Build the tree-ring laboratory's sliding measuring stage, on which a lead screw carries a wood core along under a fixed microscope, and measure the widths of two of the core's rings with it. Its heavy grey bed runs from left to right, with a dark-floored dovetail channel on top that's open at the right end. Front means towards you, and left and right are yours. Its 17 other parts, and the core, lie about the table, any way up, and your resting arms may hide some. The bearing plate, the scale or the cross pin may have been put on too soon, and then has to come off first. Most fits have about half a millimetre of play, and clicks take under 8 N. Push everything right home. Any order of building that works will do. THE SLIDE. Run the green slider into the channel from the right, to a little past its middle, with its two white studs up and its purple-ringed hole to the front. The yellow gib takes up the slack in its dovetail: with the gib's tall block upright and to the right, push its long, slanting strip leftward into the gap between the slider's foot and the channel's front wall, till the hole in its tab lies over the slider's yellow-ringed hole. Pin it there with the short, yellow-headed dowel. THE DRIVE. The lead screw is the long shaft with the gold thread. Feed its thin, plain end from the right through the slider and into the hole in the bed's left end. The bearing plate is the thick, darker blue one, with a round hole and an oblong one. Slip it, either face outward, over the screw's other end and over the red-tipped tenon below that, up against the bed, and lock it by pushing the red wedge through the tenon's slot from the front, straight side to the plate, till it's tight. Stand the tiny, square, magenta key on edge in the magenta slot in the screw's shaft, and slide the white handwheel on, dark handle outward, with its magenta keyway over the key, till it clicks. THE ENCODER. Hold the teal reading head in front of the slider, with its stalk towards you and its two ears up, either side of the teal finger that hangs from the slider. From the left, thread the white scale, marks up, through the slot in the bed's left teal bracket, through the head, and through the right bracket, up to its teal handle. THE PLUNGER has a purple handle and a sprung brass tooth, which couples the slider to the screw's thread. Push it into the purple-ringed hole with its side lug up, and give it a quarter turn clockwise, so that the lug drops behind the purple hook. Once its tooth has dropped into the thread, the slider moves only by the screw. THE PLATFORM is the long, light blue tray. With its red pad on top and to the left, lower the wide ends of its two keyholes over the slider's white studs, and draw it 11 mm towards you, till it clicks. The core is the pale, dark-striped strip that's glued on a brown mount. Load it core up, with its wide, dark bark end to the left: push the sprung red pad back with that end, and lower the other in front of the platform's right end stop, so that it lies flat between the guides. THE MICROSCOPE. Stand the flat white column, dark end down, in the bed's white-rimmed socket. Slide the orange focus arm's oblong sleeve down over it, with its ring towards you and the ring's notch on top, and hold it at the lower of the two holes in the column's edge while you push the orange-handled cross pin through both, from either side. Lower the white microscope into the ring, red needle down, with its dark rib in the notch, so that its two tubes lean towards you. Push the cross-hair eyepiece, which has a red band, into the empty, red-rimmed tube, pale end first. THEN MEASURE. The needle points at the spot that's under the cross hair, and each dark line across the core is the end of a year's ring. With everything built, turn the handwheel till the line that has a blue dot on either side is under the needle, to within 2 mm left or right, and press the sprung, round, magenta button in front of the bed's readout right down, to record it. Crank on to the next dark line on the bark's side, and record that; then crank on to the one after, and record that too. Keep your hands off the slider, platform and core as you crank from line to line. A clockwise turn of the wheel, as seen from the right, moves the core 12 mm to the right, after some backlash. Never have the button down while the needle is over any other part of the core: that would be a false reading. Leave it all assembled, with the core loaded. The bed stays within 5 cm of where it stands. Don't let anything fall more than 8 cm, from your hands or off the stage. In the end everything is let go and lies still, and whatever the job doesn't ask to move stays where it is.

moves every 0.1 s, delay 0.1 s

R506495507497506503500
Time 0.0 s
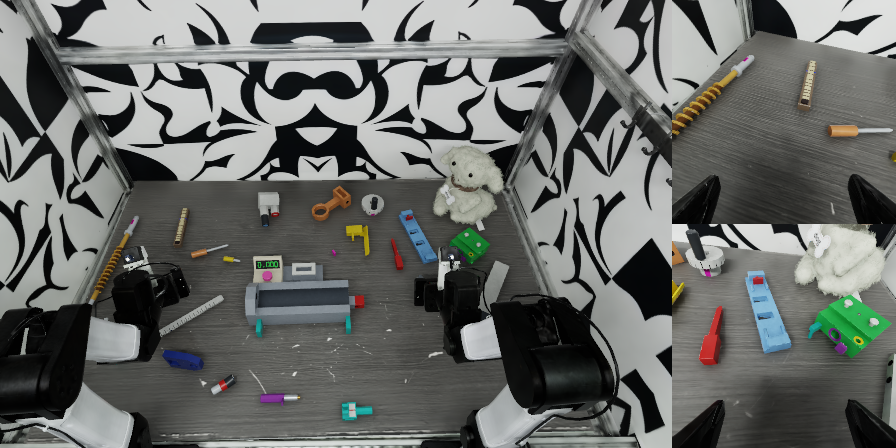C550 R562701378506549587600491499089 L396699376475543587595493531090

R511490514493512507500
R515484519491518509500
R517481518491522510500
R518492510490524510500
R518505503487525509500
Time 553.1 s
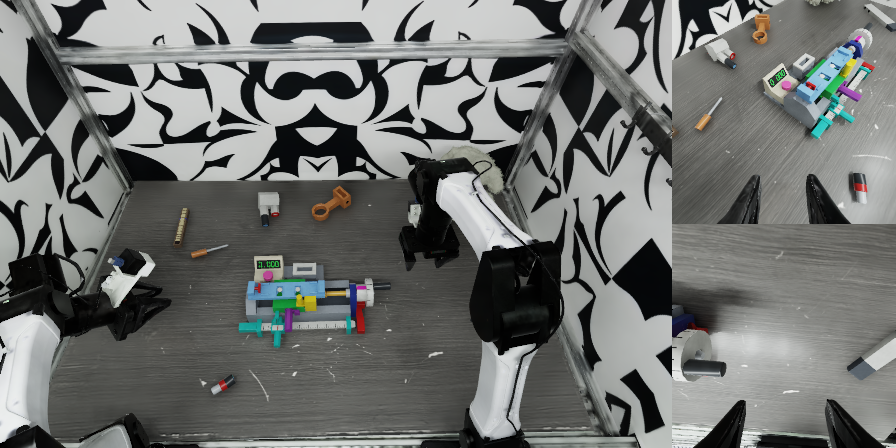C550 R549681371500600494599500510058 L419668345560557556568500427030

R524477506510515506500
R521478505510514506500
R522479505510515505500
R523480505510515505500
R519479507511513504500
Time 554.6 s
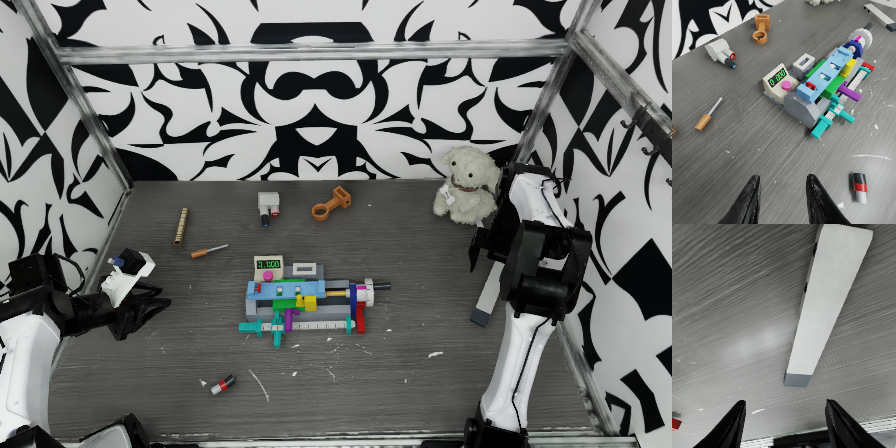C550 R587695376492597477591497459058 L419668345560557556568500427030

R516500519503506502500
R512498515503504502500
R507493514504503502500
R506491515506502501500
R505491514506502501500
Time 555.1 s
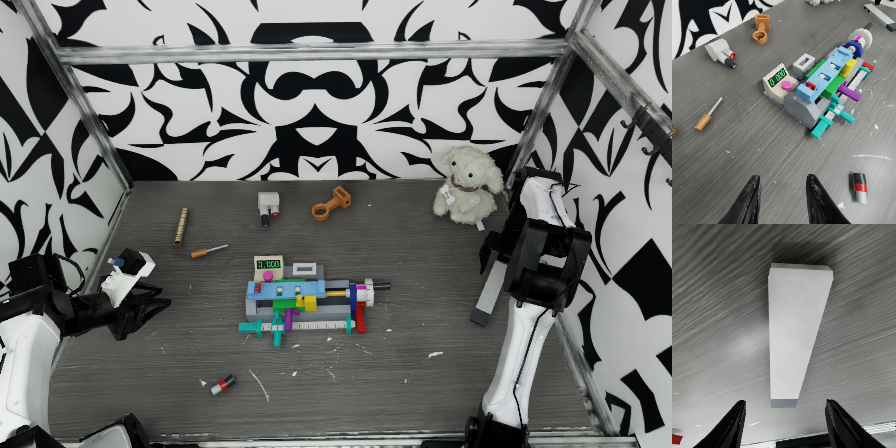C550 R595703378489595472588496452058 L419668345560557556568500427030

R503489513505502501500
R502488514506501501500
R501488513506501501500
R500487510505501501500
R501487511505501501500
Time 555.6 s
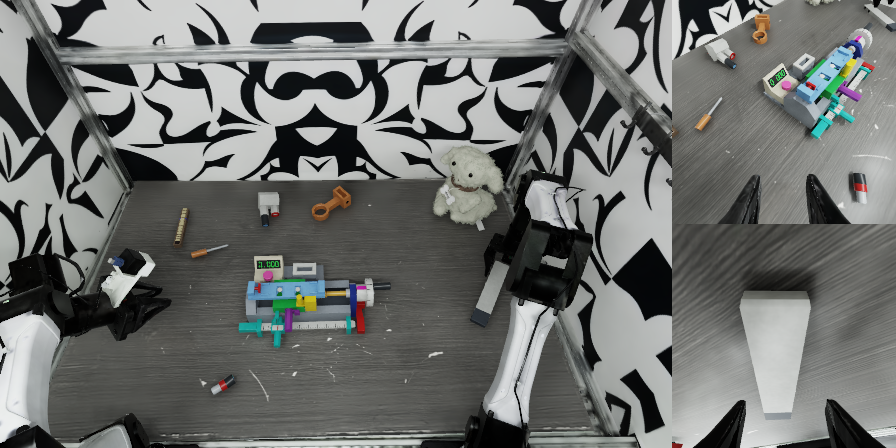C550 R599706379488595471586496449058 L419668345560557556568500427030

R499486511505501501500
R497484510505500501500
R494481509505500501500
R494480509505500501500
R494480509505500501500
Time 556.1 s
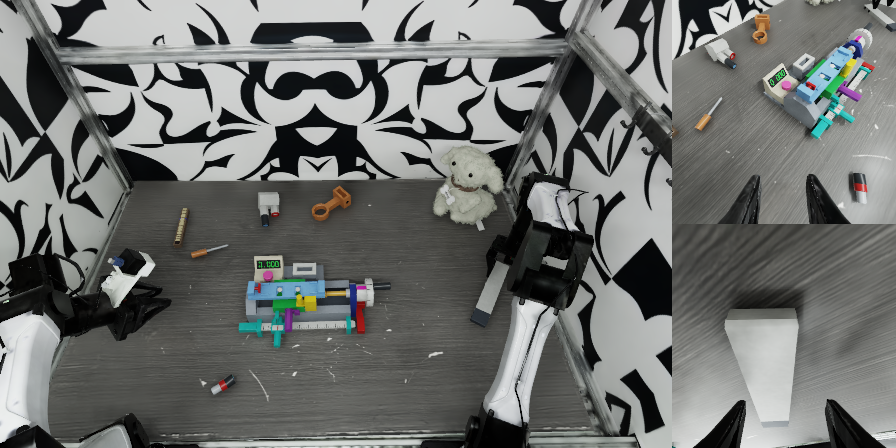C550 R601708380487595471585495448058 L419668345560557556568500427030

R493480508505499501500
R492482505503499501500
R492486501
R494487499
R494489496
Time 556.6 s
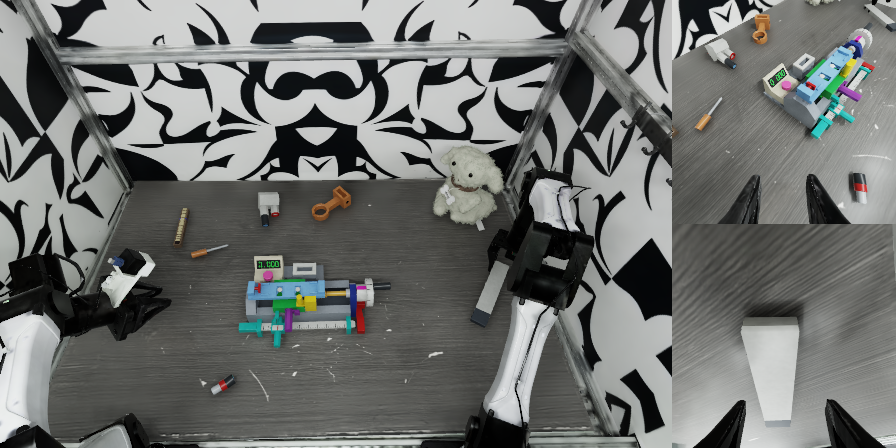C550 R601705383488596475585497447058 L419668345560557556568500427030

R494491494
R495491493
R496491493
R497492492
R497493492
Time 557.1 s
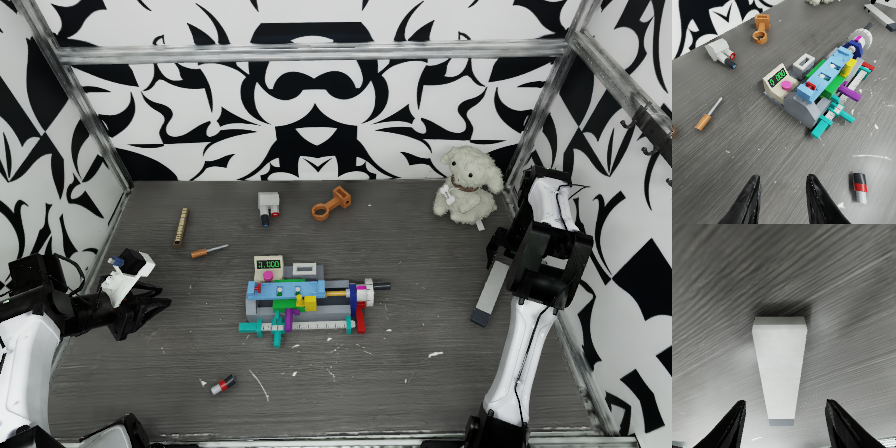C550 R601704384488596476585498448058 L419668345560557556568500427030

R497495492497500501500
R497498491496500502500
R497500491496500502500
R497500491496500502500
R497500491496500502500
R497500491496500502500
R497500491496500502500
R497500491496500502500
R497500491496500501500
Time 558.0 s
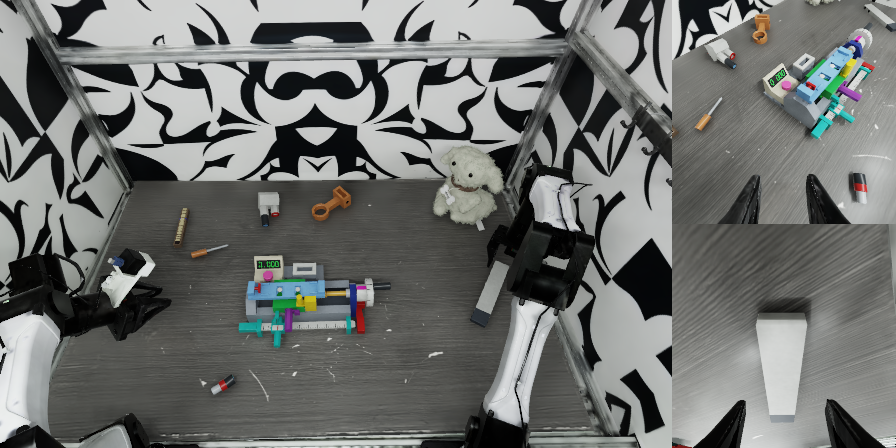C550 R600703384488597478585499448058 L419668345560557556568500427030

R498499492496500501500
R498498493497500501500
R499497494
R498498494497500501500
R498497494
R498497494497500501500
R498498494497500501500
R498497494497500501500
R498498494497500501500
R498498494497500501500
R498498494497500501500
R494505491497499501500
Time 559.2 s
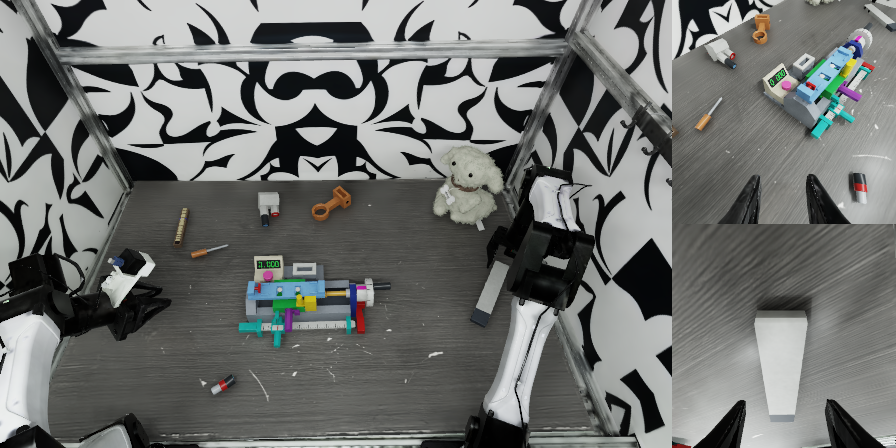C550 R600703383487596477585499448058 L419668345560557556568500427030

R490511489496498501500
R489516488496498500500
R492516496
R496515503503498498500
R501514509506499497500
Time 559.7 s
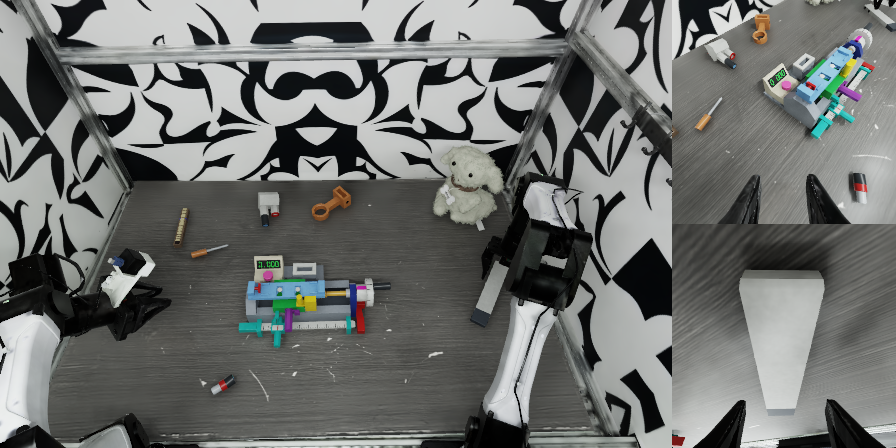C550 R596706377484593467586497449058 L419668345560557556568500427030

R504515513508499497500
R505514518510500496500
R506516520511500496500
R507517522512500495500
R507519524513499495500
